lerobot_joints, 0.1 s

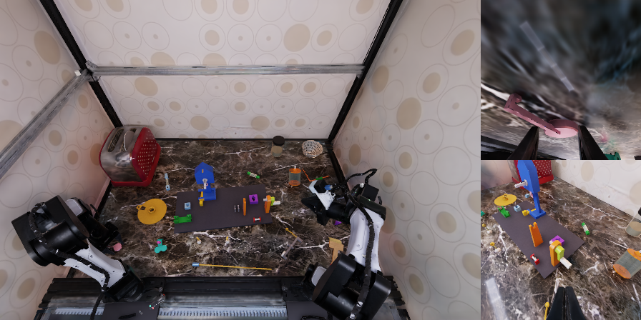R joints -35 66 48 -62 -61 -79, 242 -291 206, 56 69 -45, 78 -63 1, 0. L joints 43 100 49 -58 4 -15, 148 426 17, -17 -28 -94, 87 -50 0, 40. Camera -127 -56 885, 64 -1 -77, -1 -100 0
{"right_j1.pos": -34.8, "right_j2.pos": 65.9, "right_j3.pos": 48.3, "right_j4.pos": -61.7, "right_j5.pos": -61.4, "right_j6.pos": -79.2, "right_grip.pos": 0, "left_j1.pos": 42.6, "left_j2.pos": 99.6, "left_j3.pos": 49.1, "left_j4.pos": -57.8, "left_j5.pos": 4.2, "left_j6.pos": -15.5, "left_grip.pos": 42}

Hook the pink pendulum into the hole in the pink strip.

{"right_j1.pos": -34.8, "right_j2.pos": 65.9, "right_j3.pos": 48.3, "right_j4.pos": -61.7, "right_j5.pos": -61.4, "right_j6.pos": -79.2, "right_grip.pos": 0, "left_j1.pos": 42.3, "left_j2.pos": 99.5, "left_j3.pos": 48.8, "left_j4.pos": -55.9, "left_j5.pos": 4.1, "left_j6.pos": -16.3, "left_grip.pos": 42}
